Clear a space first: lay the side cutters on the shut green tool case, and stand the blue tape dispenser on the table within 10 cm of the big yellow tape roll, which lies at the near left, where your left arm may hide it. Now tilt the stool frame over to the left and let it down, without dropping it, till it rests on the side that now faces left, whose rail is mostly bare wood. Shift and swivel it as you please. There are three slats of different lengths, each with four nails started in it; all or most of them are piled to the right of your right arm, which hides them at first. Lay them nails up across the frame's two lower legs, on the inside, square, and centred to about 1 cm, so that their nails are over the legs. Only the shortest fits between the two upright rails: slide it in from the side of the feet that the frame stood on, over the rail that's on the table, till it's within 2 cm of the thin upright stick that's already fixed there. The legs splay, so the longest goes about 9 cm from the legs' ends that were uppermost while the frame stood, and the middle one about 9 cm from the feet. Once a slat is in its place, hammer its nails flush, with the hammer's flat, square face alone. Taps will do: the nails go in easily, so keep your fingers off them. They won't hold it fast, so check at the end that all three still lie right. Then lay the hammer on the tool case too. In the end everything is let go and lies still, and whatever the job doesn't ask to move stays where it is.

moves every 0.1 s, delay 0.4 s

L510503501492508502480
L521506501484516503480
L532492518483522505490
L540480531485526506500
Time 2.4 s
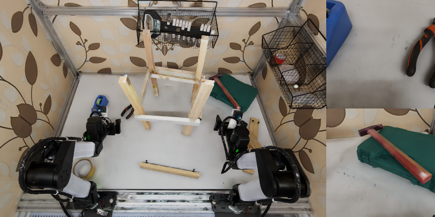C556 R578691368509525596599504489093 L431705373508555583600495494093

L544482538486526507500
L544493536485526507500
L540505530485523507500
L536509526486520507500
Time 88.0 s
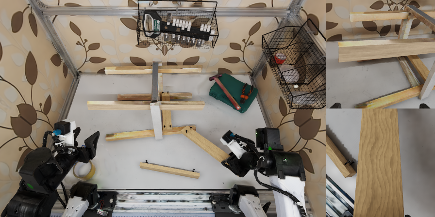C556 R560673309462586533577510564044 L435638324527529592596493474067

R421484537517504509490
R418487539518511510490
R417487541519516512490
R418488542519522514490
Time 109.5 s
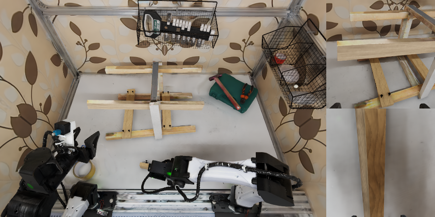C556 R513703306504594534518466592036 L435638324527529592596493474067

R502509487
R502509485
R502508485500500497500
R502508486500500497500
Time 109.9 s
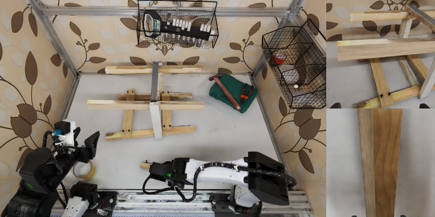C556 R514707306505594534519466592036 L435638324527529592596493474067

R502509486497499497500
R503510488495498497500
R503510491490498498532
R503509492486498499532
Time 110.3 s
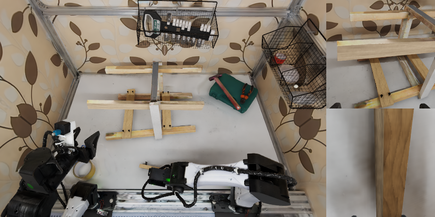C556 R513707303504594534518466592036 L435638324527529592596493474067

R503509494483499500517
R503507495482499501500
R501505495482498502500
R500504494482498503500
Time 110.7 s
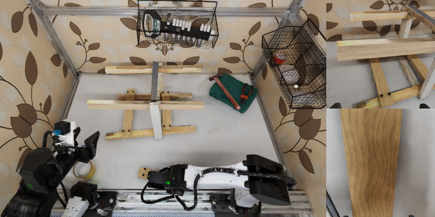C556 R512708300503595531517469594051 L435638324527529592596493474067

R499503497484499503500
R500503500487500502500
R500503499491499501500
R500504497494499500500
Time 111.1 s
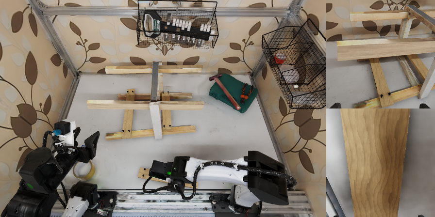C556 R513710300502599516518484597067 L435638324527529592596493474067

R501505495496498499500
R501505496496499498500
R501505497497499498500
R501505497497499498500
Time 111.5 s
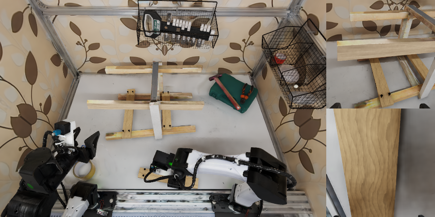C556 R513709301498600504520496598067 L435638324527529592596493474067

R502505498
R501503499
R501502500
hold
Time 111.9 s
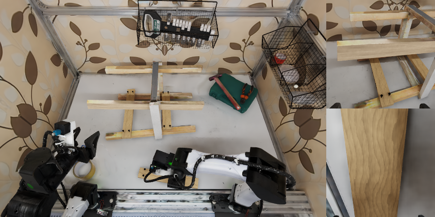C556 R513709300499600502519498598067 L435638324527529592596493474067

hold
hold
hold
R499506500501500501490
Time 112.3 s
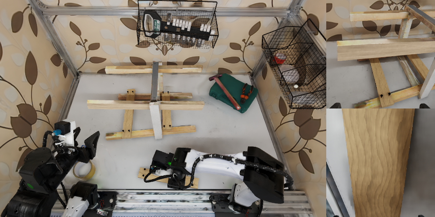C556 R513710300500600500518500598067 L435638324527529592596493474067

R497512501501500501490
R500516500500500500495
R503517498
R504512498
R502507499
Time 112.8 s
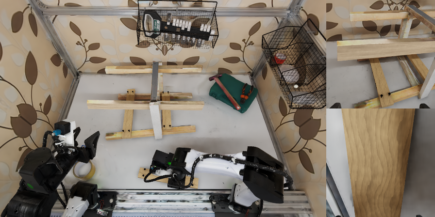C556 R513711300499600500518500598061 L435638324527529592596493474067

R500504499
R501504499
R502504499
R503504499
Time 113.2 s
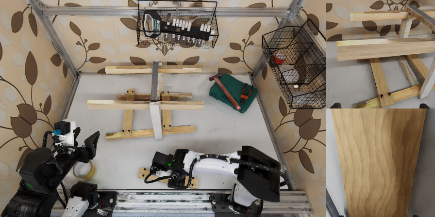C556 R513714300500600500518500598058 L435638324527529592596493474067

R503503499
R502502499
hold
hold
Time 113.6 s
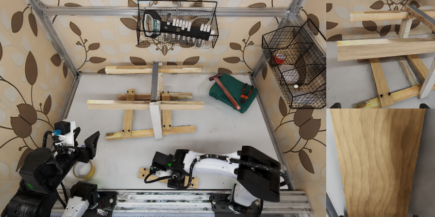C556 R513715300500600500518500598058 L435638324527529592596493474067

R500499500500500500460
R500499500500500499460
R500499500500500499460
R500499500501500499460
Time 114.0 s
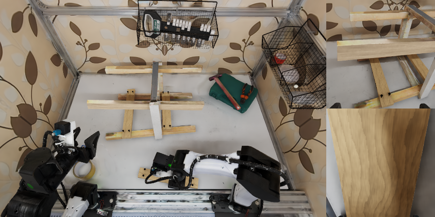C556 R514715300500600500518500598058 L435638324527529592596493474067

R500499501501500500460
hold
hold
hold
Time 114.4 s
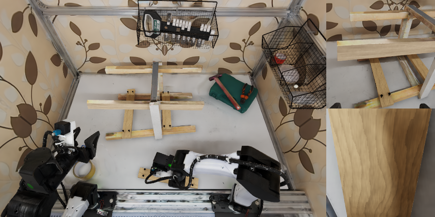C556 R514715299500600500518500598044 L435638324527529592596493474067

hold
R503487501499501498490
R507475502498501496490
R511466505498505499490
R513461510499509502490
R529461514500518506490
R542464517500526508490
R552471518500532510490
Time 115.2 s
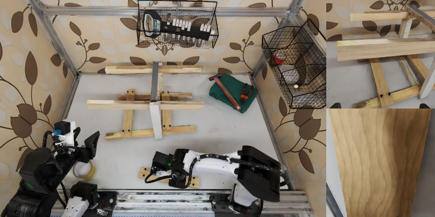C556 R514713300503600499519501598044 L435638324527529592596493474067

R557480514498534509490
R552487513498534508490
R546489514499533509490
R541491518501533509490
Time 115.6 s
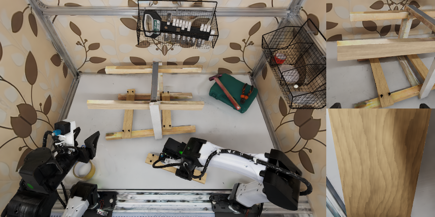C556 R524701307496600501538500592044 L435638324527529592596493474067

R539492521502534509490
R539494528501535508490
R539496534499535506490
R532495546497531504490
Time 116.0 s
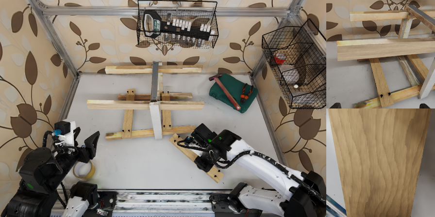C556 R541697312491599504567503574044 L435638324527529592596493474067

R523492560495526502490
R512489572496519501490
R506489575496515500490
R500491573496512499490
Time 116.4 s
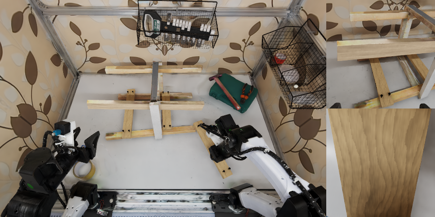C556 R559696322490599507593507536044 L435638324527529592596493474067

R497492570495512498490
R492494568496512497490
R488495567497512497490
R481498554499510498490
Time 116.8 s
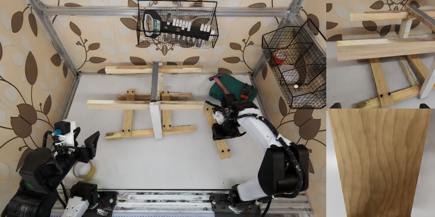C556 R563695344492600501598508516044 L435638324527529592596493474067

R473499541500508499490
R466501518499505499490
R463502507499504499490
R461504499499503499490
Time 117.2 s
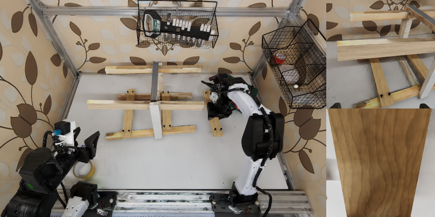C556 R561695370493600500600507504044 L435638324527529592596493474067

R459505499499503500490
R458506501
R458506503501502500490
R462504503
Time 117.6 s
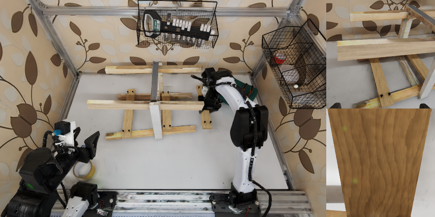C556 R550696377494600499600506501044 L435638324527529592596493474067

R465502503
R468501503
R469501503
R471501504502501500490
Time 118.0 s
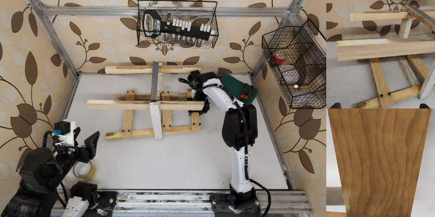C556 R537699376495600497600505501044 L435638324527529592596493474067

R473501503
R482500503
R490499502
R496498502
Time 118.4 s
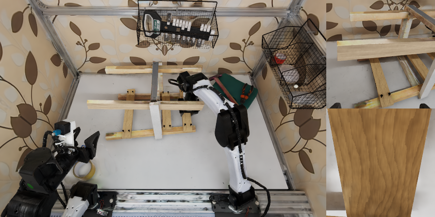C556 R527700376494600498600506501044 L435638324527529592596493474067

R498497503
R498497503
R498498504
R498499503
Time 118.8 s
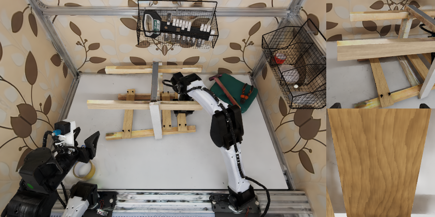C556 R522701376494600498600506501044 L435638324527529592596493474067

R498500502
hold
hold
hold
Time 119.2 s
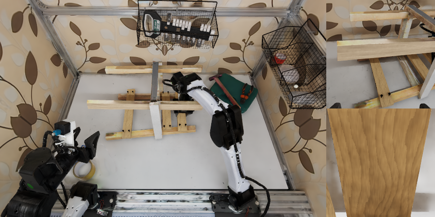C556 R522700376494600498600506500044 L435638324527529592596493474067

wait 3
R499503502501499501490
R497507504
R498510502
R499512500
R500510498
R500507498
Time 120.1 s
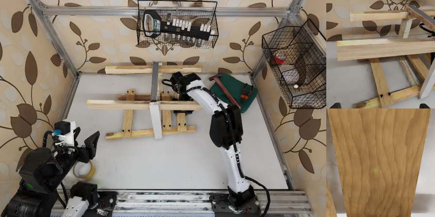C556 R522700377495600499600505500044 L435638324527529592596493474067

R499504499
R500503498
R500504498
R500504497
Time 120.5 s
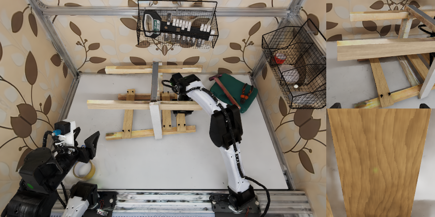C556 R521702377494600500600506500044 L435638324527529592596493474067

R500502497
hold
hold
hold
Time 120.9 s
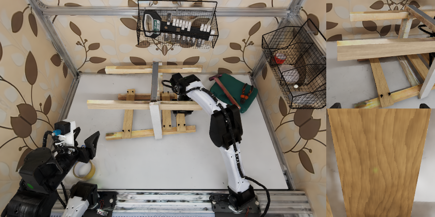C556 R521703378494600500600506500044 L435638324527529592596493474067

hold
R500499498
R500498498
R500497499
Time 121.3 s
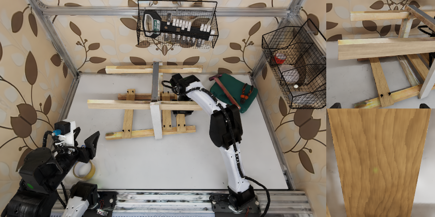C556 R521704377495600500600505500044 L435638324527529592596493474067

R500497499
R500497499
R500497499499501500514
R500497500500501500514
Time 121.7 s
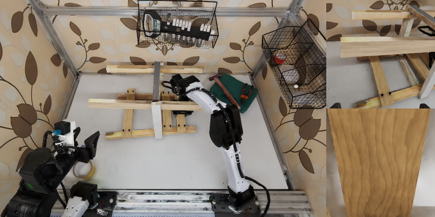C556 R521704377495600500600505501044 L435638324527529592596493474067

R500498500500500500513
R499498502
R499498502
R499498502
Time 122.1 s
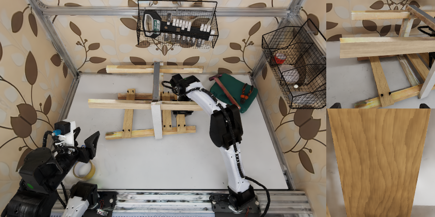C556 R521704377495600500600505501050 L435638324527529592596493474067

R499498502
hold
hold
hold
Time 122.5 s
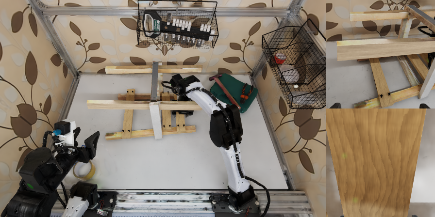C556 R521704377495600499600505501056 L435638324527529592596493474067

hold
hold
R501496499499500499500
R502491497
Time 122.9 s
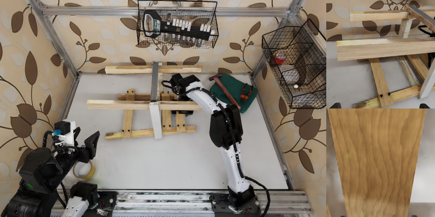C556 R521703377494600500600506501056 L435638324527529592596493474067

R502487500500498500500
R503488502501497500500
R519490501501497500500
R536492500500497499500
R553493497
R564491501499499499500
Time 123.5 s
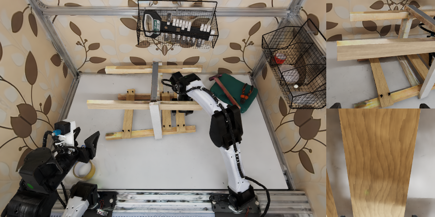C556 R521700378494600500600506502056 L435638324527529592596493474067

R563491506502499500500
R557491509504497501500
R550491520512493502496
R547488532520489503500
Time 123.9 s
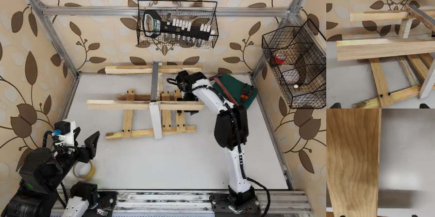C556 R530698376495600499600505504056 L435638324527529592596493474067

R552481545531486503500
R558474553539484502500
R559470557545483500500
R556467559548482498500
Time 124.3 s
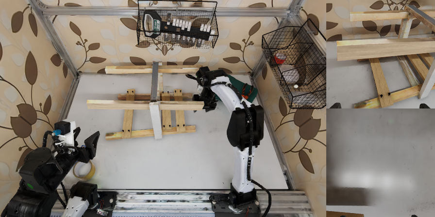C556 R548695380493600504600506504054 L435638324527529592596493474067

R549471554548481497500
R544474549547481496500
R541486537541483496500
R539493529536486497500
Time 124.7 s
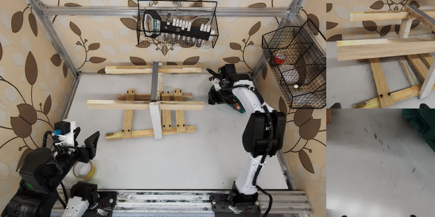C556 R567689391489594534599506516053 L435638324527529592596493474067

R533501521527489498500
R528505515520492499500
R517501513514494499500
R507504509509495500500
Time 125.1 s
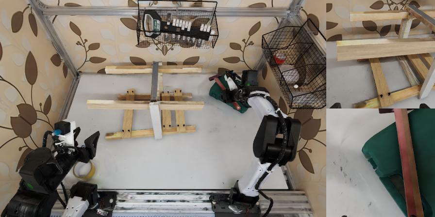C556 R583688400484577562596497529053 L435638324527529592596493474067

R508505507506498500500
R509506505505499500500
R510506504504500500500
R510506503503500500500
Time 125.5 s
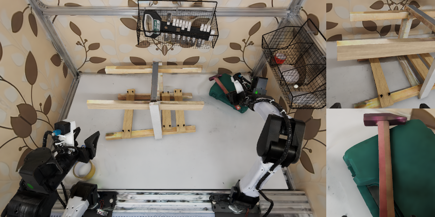C556 R590689403480566572594491534053 L435638324527529592596493474067

R510506502
R508503502
R506500501
R505498501
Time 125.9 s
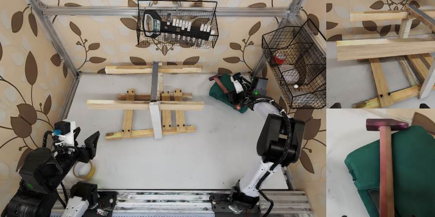C556 R589688404478564574593490536053 L435638324527529592596493474067

R504498500
R504498500
R504498500
R504498500
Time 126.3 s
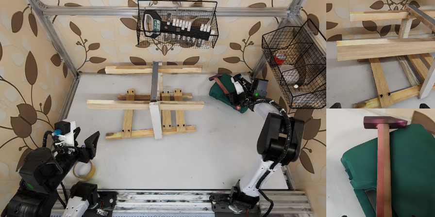C556 R590690404477563574593490536053 L435638324527529592596493474067

R504498500
R504498500
R504498500
R503498500
R503498500
R503498500
R503499500
R503499500
R503499500
R503499500
R504504506502501499500
R505509511504501499500
R505517514503501499500
R503524513
R497526511
R481525511498497500500
R472520509497495500500
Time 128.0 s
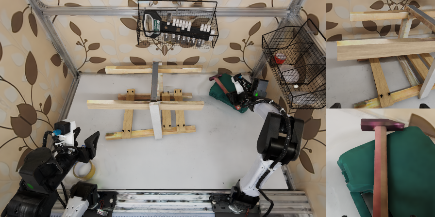C556 R592691406478561576593489535053 L435638324527529592596493474068

R469514507497494500500
R471512504496495500500
R470512504496495500500
R470512504496495501500
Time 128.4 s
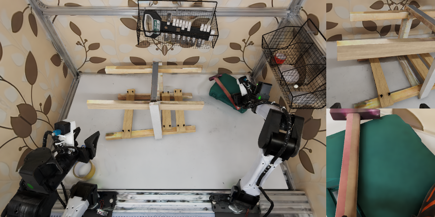C556 R600696408483560579595487530053 L435638324527529592596493474068

R470512504496495500500
R472512503496495500500
R477512500496496501500
R488511497496498501500
R498505497
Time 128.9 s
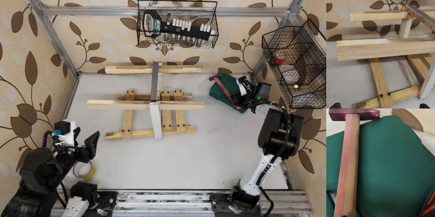C556 R599697409483559579594487530053 L435638324527529592596493474068

R502499498
R502497499
R501496500
R501496500
